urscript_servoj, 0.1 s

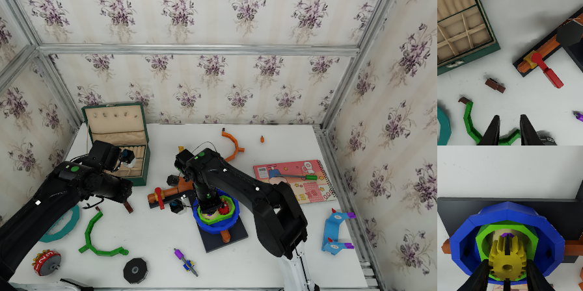R joints 43 118 100 -75 4 -66, 283 -44 92, 3 -8 -100, 94 35 0, 39. L joints -17 77 67 -57 -1 2, 293 216 167, 38 -10 -92, -31 -95 -3, 22. Camera -113 -62 867, 65 -1 -76, 0 -100 2
servoj([0.7545, 2.0660, 1.7505, -1.3068, 0.0744, -1.1517]) # right
rq_move(142) # right
servoj([-0.3036, 1.3462, 1.1771, -0.9992, -0.0151, 0.0266]) # left
rq_move(193) # left

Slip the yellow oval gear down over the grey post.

servoj([0.7541, 2.0760, 1.7163, -1.2718, 0.0739, -1.1484]) # right
rq_move(255) # right
rq_move(194) # left
